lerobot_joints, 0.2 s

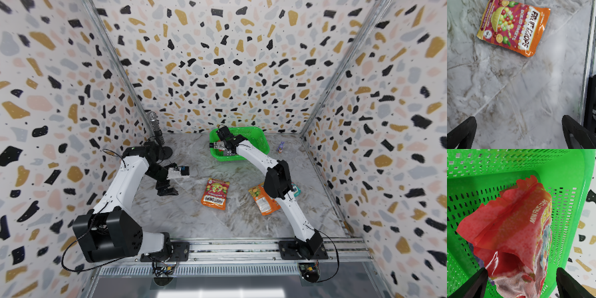R joints 39 145 138 -46 24 -57, 535 10 115, 66 -4 -75, 75 -2 66, 70. L joints 6 84 74 -80 26 91, 241 264 180, 2 -41 -91, -100 -9 2, 91. Camera -57 64 791, 64 -2 -77, -1 -100 2
{"right_j1.pos": 39.2, "right_j2.pos": 145.0, "right_j3.pos": 137.6, "right_j4.pos": -46.0, "right_j5.pos": 23.7, "right_j6.pos": -56.6, "right_grip.pos": 75, "left_j1.pos": 6.4, "left_j2.pos": 83.5, "left_j3.pos": 74.0, "left_j4.pos": -80.0, "left_j5.pos": 25.9, "left_j6.pos": 90.9, "left_grip.pos": 97}

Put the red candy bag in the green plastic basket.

{"right_j1.pos": 39.3, "right_j2.pos": 144.6, "right_j3.pos": 137.5, "right_j4.pos": -46.5, "right_j5.pos": 23.6, "right_j6.pos": -56.2, "right_grip.pos": 75, "left_j1.pos": 6.4, "left_j2.pos": 83.5, "left_j3.pos": 74.0, "left_j4.pos": -80.0, "left_j5.pos": 25.9, "left_j6.pos": 90.9, "left_grip.pos": 97}
